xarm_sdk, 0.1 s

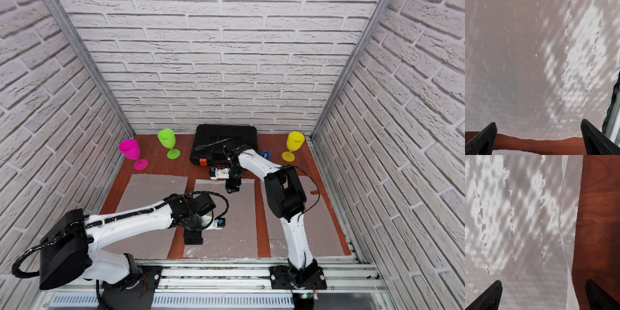R 379 -49 41, -2 25 -97, 100 -2 -3, 85. L 161 70 61, 7 -12 -99, -100 -1 -7, 89. Camera -52 -54 805, 63 -1 -78, 0 -100 1
right.set_servo_cartesian([379.1, -49.4, 40.8, -178.5, -14.2, 88.5])
right.set_gripper_position(768)
left.set_servo_cartesian([161.2, 70.1, 60.6, -175.8, -7.0, -90.0])
left.set_gripper_position(804)

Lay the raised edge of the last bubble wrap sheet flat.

right.set_servo_cartesian([421.6, -25.0, 97.9, -199.4, -19.5, 93.8])
right.set_gripper_position(591)
left.set_servo_cartesian([159.6, 72.2, 37.3, -178.2, -2.0, -90.9])
left.set_gripper_position(808)
